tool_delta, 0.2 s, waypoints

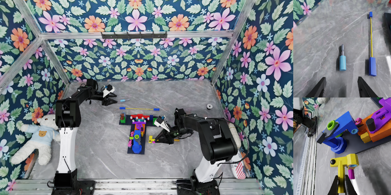R 46 809 342, -85 48 -19, 16 59 79, 10. L -233 845 661, 85 49 17, 19 1 -98, 52. Camera 883, -1 78 62, 100 1 0

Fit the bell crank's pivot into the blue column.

R503504520504506483490 L497502500499498499499
